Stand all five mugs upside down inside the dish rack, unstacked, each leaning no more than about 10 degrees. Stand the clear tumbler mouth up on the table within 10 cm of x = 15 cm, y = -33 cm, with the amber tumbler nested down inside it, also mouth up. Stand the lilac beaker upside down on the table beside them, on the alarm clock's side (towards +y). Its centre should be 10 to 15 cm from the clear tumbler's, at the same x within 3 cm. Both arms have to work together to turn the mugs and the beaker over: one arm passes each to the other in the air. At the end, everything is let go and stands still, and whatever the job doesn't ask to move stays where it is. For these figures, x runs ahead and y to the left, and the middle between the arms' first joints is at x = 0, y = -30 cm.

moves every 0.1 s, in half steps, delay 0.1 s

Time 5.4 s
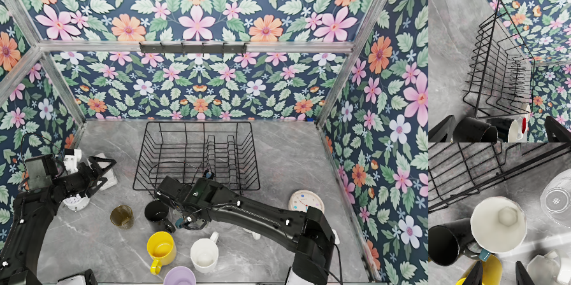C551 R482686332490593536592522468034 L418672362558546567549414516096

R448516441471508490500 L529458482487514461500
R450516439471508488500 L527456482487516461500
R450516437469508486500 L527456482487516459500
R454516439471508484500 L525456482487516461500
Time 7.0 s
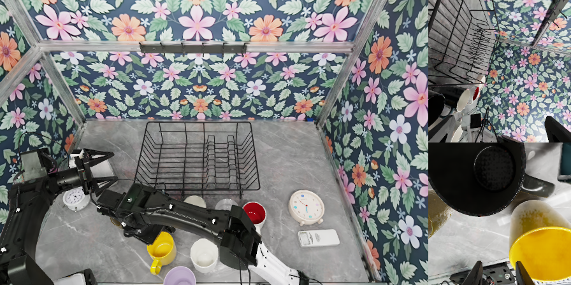C551 R449696318488599506590513458034 L426660358583523551510404527096

R520528493493504486500 L506482494499506488500
R522532495493504486500 L506484494499506488500
R522530495493504486500 L506486494499506490500
R522528495495502486500 L506488494499506492500
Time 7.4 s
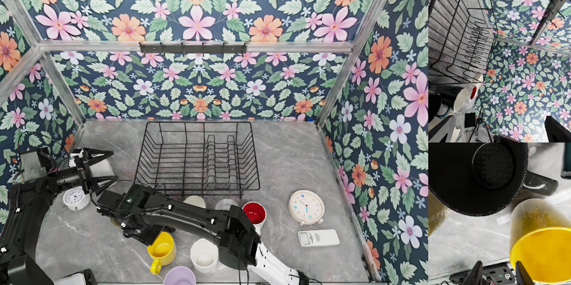C551 R449698317489599505590512457034 L427659358584521550508404527096

R520522495495502486500 L505490492499506492500
R522520495495502486500 L504492494500504494500
R522520495495502486500 L502494496
R522516495495502488500 L500496498
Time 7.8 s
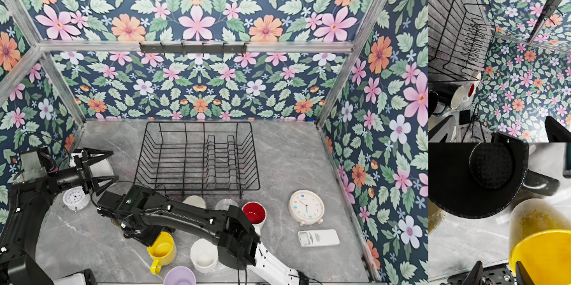C551 R449699317490599504590511457034 L427658357585519549506404527096

R520512495497502488500
R518510497497502490500
R514508497498502494500
R506502500
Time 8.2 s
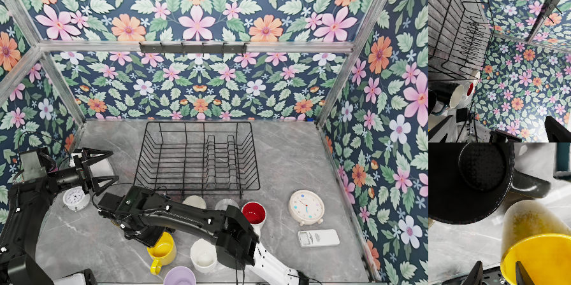C551 R451701317494600503590506456034 L427658357586518548506404527096

hold
R500496500
R500494500
R500496500
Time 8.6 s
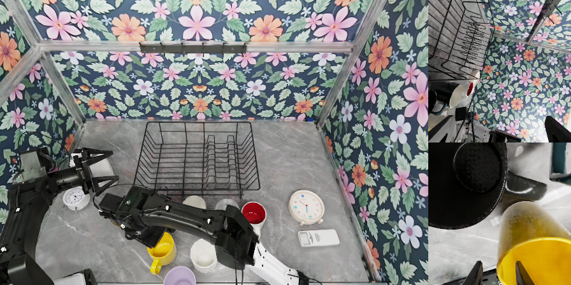C551 R451702317495600502590505456034 L427658357586518548505404527096

R498494500
R498494500
R498492500
R498492500
R498492500
R496492500
R496492500
R496492502
R498492500
R498492500
R498494500
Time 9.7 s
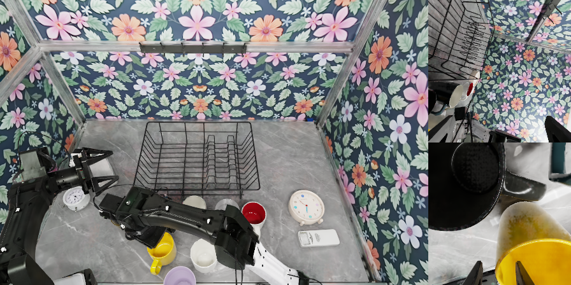C551 R451702317495600502590505456034 L427658357586518548506404527096

R498494500
R500498500
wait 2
R492506505502500502500
R484510507502500506500
R486520507
